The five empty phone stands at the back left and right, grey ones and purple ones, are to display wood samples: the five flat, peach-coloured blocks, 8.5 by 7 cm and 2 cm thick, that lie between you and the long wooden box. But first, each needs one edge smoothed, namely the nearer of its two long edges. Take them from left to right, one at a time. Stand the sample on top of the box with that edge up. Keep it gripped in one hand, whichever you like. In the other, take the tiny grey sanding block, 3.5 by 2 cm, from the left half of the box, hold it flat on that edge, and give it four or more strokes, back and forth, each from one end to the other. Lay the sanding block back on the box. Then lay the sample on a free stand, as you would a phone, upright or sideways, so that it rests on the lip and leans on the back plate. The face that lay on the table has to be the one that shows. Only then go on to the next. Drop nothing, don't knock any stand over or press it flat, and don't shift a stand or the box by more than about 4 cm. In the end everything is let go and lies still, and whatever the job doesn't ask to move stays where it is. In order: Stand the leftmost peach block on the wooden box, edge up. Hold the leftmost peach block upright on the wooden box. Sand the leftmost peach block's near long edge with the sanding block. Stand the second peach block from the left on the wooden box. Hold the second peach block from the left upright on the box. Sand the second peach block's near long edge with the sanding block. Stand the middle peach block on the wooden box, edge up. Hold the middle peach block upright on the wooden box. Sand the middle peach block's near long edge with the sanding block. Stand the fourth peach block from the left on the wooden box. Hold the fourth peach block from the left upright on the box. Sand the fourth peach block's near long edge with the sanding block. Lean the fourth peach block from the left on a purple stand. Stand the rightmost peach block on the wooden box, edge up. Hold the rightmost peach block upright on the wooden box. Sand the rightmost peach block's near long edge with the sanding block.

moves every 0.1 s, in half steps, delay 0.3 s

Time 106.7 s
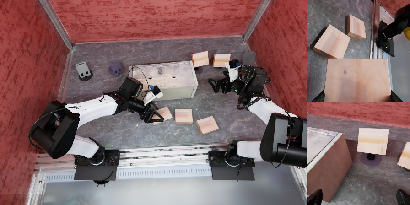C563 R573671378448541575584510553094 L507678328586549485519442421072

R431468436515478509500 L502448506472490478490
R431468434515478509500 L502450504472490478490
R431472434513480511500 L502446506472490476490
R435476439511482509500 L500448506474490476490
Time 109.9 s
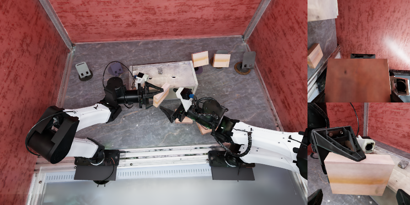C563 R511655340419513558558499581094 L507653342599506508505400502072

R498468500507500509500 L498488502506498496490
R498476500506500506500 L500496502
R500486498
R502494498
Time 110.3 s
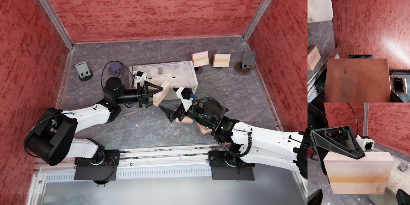C563 R511653340419511558558499581094 L507651342599503510504400499072

hold
hold
R500504500
R500506500
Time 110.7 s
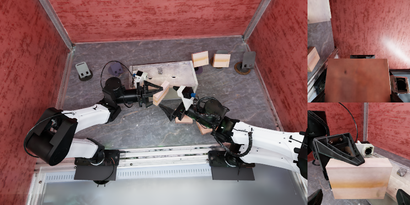C563 R511650340419507558558499581094 L507650342599502510503400498072

R500506500
R500506500
R500506500
R500504500
R500506500
R496506504
R491506507
R481508515
R476502518
R479492516
R483484515504500504500
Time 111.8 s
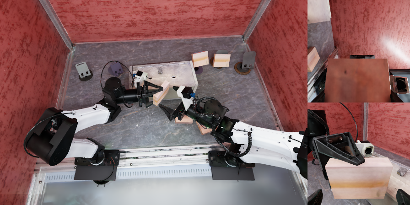C563 R510651340419508558558499581094 L507650342599502510503400498072

R483484513504500506500
R483486515
R485490513
R485488513
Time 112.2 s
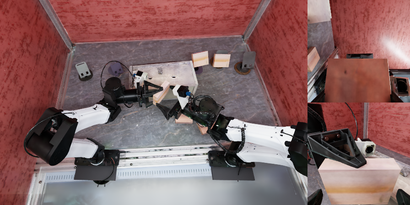C563 R507652342419509558558499581094 L507650342599502510503400498072

R483488513
R487490511
R491490509
R496490506
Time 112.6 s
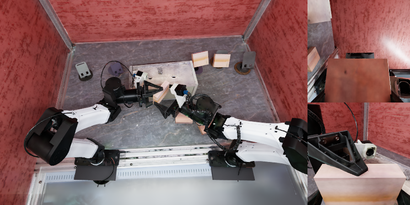C563 R506652344419508558558499581094 L507650342599503510503400498072

R496490504
R496492504
R498494504
R498494504
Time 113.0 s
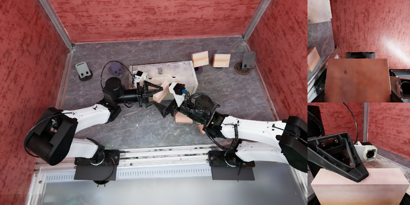C563 R504652345419508558558499581094 L507650342599503510503400498072

R498496502
hold
hold
hold
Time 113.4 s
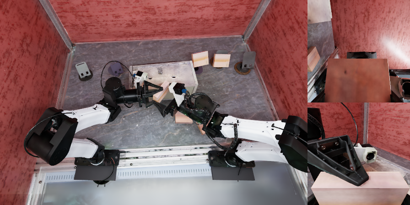C563 R504651345419507558558499581094 L507650342599503510503400498072

hold
R500502500500500500460
R500502500500500500460
R500502500500500500460
R500502500500500500460
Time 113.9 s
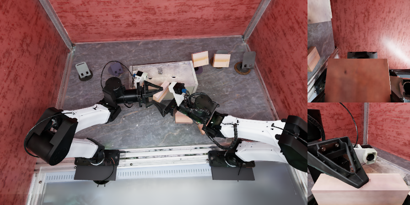C563 R504651345419506558558499581090 L507650342599503510503400498072

R500502500500500500460
hold
hold
L500498500500500500524
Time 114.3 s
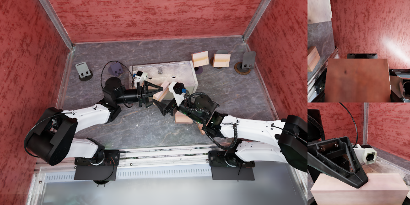C563 R504651345419506558559499581086 L506650342599503510503400498072

L500498500500500500524
L500498500500500500522
hold
hold
hold
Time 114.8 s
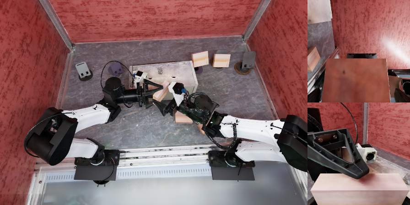C563 R504651345419507558559499581086 L506650342599503510503400498094

L474496496
L448492494
L432492499510502505500
L430504494517508513500
L458520501524514522500
L481522509532518527500
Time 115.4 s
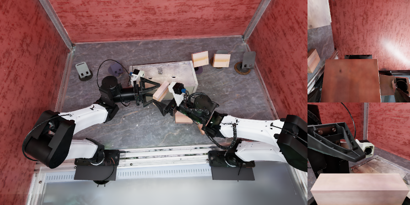C563 R503651345419507558558499581086 L502648344599502513502400496095

R509504513 L501522516540520527500
R516506527 L502530522540518527500
R526508548498500498490 L502542524540518527500
R527512558 L502542524540518525500
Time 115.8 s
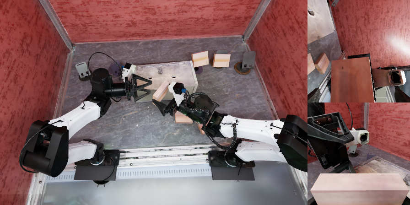C563 R503651345419506558558499581086 L495646347599508512510402480095

R529512566 L502538524544520522500
R525506570500494498490 L502534524545522518500
R512490549504492500490 L499528512533518513500
R510484549508490503490 L499526512533518511500
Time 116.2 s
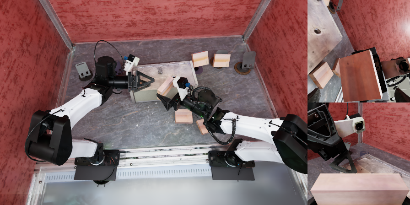C563 R509653354421509561561500579086 L497648354598518509520411459095

R514486555508490503490 L499524514535520511500
R514492551506492500490 L501518512527516508500
R516492553506494500490 L501520516529518508500
R516490551508490501490 L501522516533520509500
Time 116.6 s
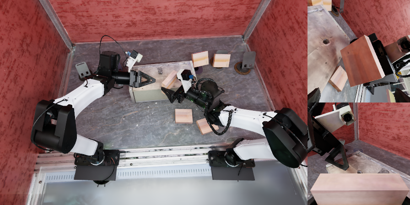C563 R513655362421511561561501579086 L497651357597524507524422442095

R518500558506492500490 L502524528541522511500
R518512554506494498490 L502526530543522511500
R504518528506492498490 L502528530543522513469
R499520514506494500490 L501528532545522514469
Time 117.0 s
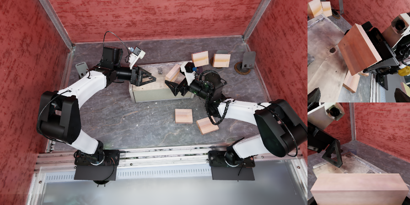C563 R517656371421510560561501580086 L498653362596528505522435428095

R496514506508494501490 L501530534545522516482
R498512504506496500490 L499532534545522518500
R502514504 L499532534543520519500
R504520502 L501532534542520521500
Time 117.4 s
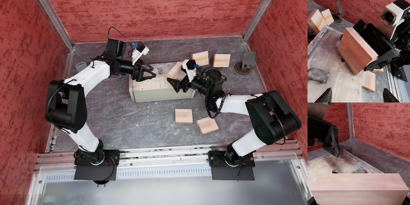C563 R520661377420511559560501580086 L499655370594533502516459410065

R504520502 L505534535538520523500
R504520500 L511536537536520525500
R504518500 L518548522524516522500
R504518500 L522556506515512517500
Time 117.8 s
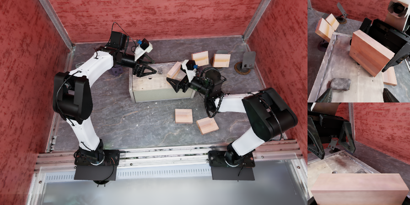C563 R519661378419508558558500581086 L500656378592540503510484402065

R504520500 L525558494505510512500
R504520500 L520550496501506508500
R504518500 L516546497498504506500
R504510500 L514540495
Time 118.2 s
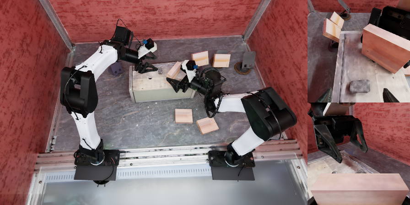C563 R519661378419507558558499581086 L502660384588547505504502400065

R502510500 L515540491494502504500
R502510502 L515538489494502504500
R502510502 L513542489490502503500
R502508502 L511548487488500503500
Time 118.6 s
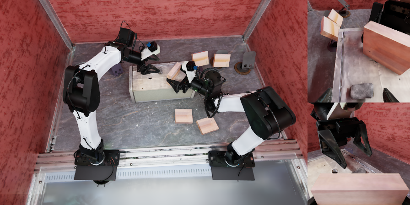C563 R519662378419508558558499582086 L504663385587549505503505400065

R502508502 L509548487486500503500
R502508500 L505544486486500503500
R502508500 L505536486486500503500
R502508500 L501534486486500503500
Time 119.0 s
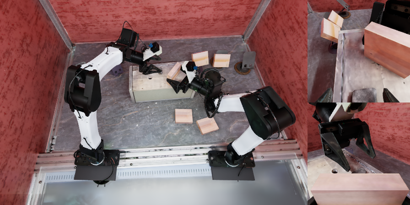C563 R519662378419508558558498582086 L506665385587548505502508400065

R500508500 L501534484486500503500
R500508500 L501534484486500503500
R500508500 L501530486486500503500
R500508500 L501520490490500501500
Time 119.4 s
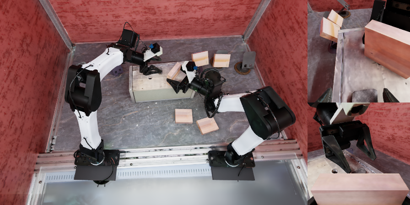C563 R519662378419508558558498582086 L507665385587548505502508400065

R500508500 L500508494
R500508500 L500502494
R500508500 L500498496
R500508500 L500496496
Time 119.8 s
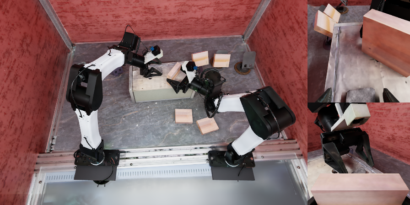C563 R519662378419508558558498582086 L507669384587550503502503400065

R500508500 L500496498
R500508500 L500496498
R500506500 L500496498
R500506500 L500496498
R500506500 L500496498
R500506500 L500496498
R500506500 L500496498
R500504500 L500496498502500500460
R500502500 L500496498502500500460
L500496500502500500460
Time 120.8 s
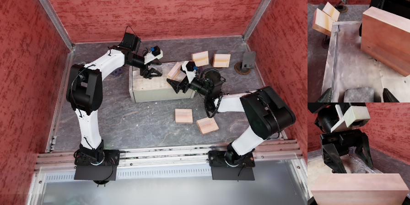C563 R519662378419508558558498582086 L507670384587550502502501400065

L500494500502500498466
L500468500502500498466
L500442498502500498466
L507414492
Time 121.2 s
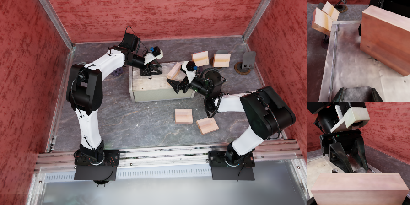C563 R519662378419508558558498582086 L507670383586550502502501400035

L513388487
L517380483506500498490
L520384476
L520396474
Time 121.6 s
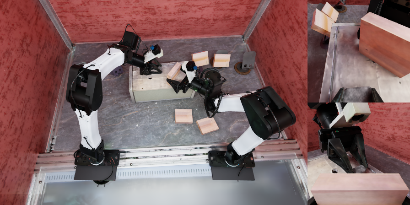C563 R519662378419508558558498582086 L507666383586551501502499400035

L520404472
L538440475
L552468480502494502490
L557494486502494502490
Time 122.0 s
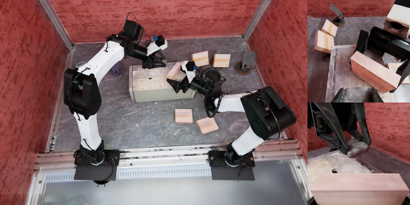C563 R519662378419509558558499582086 L512650379587549500499501400035

L544500499504492502490
L530506522506490502490
L523508536508490501490
L521512544508490501490
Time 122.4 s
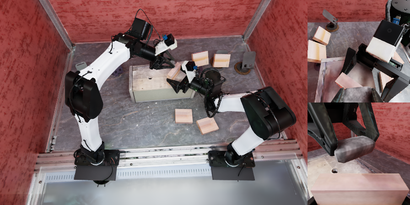C563 R519662378419509558558499582086 L521646372587549497497499400035

L522516546506492502490
L521516544506492502490
L517506539508492501490
L515500533508494501490
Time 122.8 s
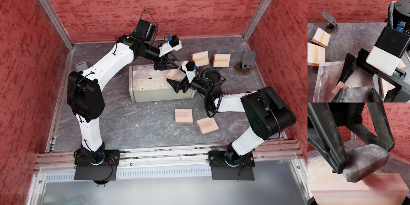C563 R519662378419509558558499582086 L524646372587549498498499400035

L517500535510494499490
L517504539510494501490
L517506537508494501490
L513502535508494501490
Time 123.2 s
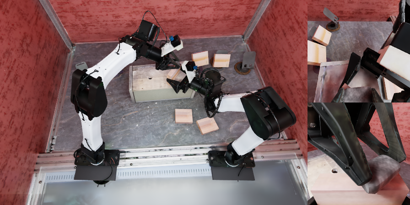C563 R519662378419509558558499582086 L525649375587550498499498400035

L510498529508494501490
L508496527508494501490
L508496527508494501490
L508494527508496501490
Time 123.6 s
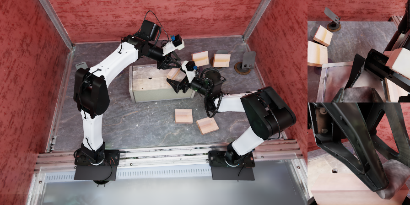C563 R519662378419509558558499582086 L527650377587550499499498400035

L506496525508496501490
L504500520506496500490
L501504512
L501502508
L500500504
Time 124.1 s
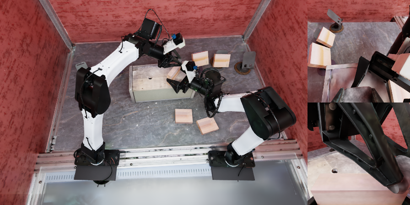C563 R519662378419509558558499582086 L528650379587550501501500400035

hold
hold
hold
L496494496502500498507
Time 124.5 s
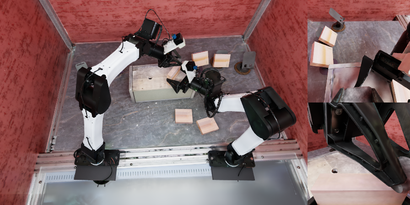C563 R519662378419509558558499582086 L528650380586550502502501400035

L495492490504500496500
L495500490
L493508487
L478500468
L464500449
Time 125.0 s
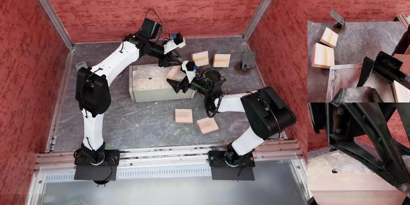C563 R519662378419509558558499582086 L528650381587550503502503400035

L450502426
L443504415
L455504434
L453510436
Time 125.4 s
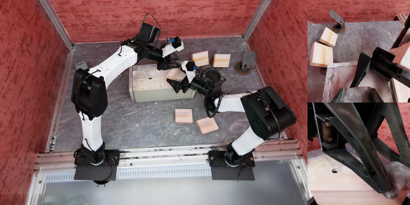C563 R519662378419509557558499582086 L526652377588548504502505400035

L449518434496502504500
L469520463494502504500
L496522498489502507500
L522522532492502505500
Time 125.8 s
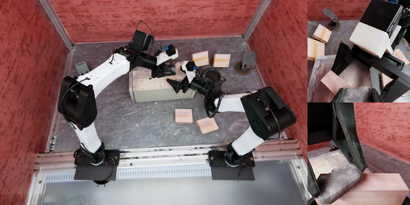C563 R519662378419509558558498582086 L520652367588548504502505400036

L534520551492502505500
L536520551494502506500
L536520551496500506500
L534512547
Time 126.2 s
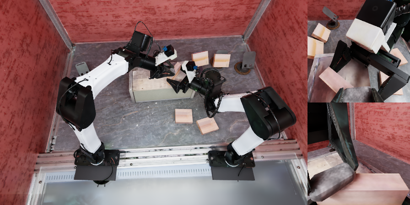C563 R519662378419508558558499582086 L520652369587548503502503400036

L533504545498500504500
L504502502500500504500
L473502458
L461502439498502502500
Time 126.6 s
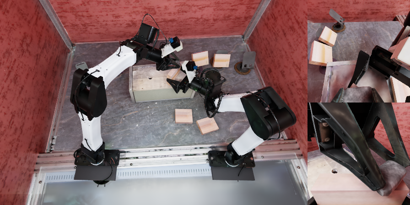C563 R519662378419508558558499582086 L526652378588548504502503400036

L448500424
L446502421
L457502432
L453508430498502502500
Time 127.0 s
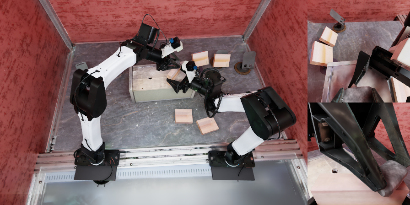C563 R519662378419508558558499582086 L526652377587548504503504400036

L451514430496504504500
L471518462494504504500
L498520498492504505500
L522522532492504505500
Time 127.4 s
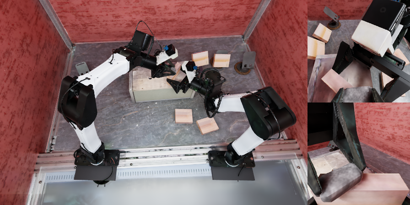C563 R519662378419509558558498582086 L520652368587548504503504400036

L534518549494502504500
L536518549494502504500
L536518547496502506500
L534510549498500506500
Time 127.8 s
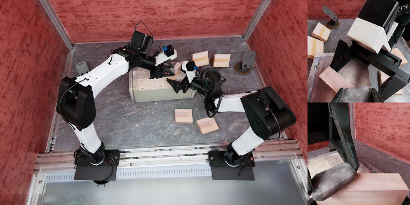C563 R519662378419508558558499582086 L521652369587549503502503400036

L535504545498500504500
L502502498498500504500
L473498456500502502500
L461498441
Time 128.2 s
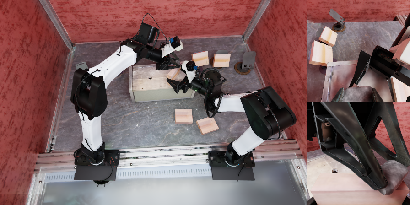C563 R519662378419508558558499582086 L526652378588548504502503400036

L448500424
L446500421
L457500432
L453506432498502502500
